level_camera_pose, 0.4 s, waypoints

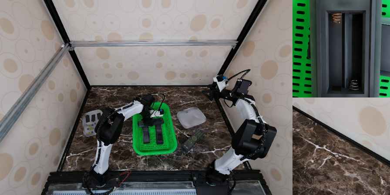R 396 607 588, -63 34 70, 74 0 67, 75. L 37 825 481, 31 95 8, 17 2 -98, 65. Camera 881, 1 76 65, 100 -1 0
R599652397437534570574500567075 L509706370531595508517502402065

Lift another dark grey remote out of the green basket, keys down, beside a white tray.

R599652397437535570574500567075 L509710370530595505517500401064
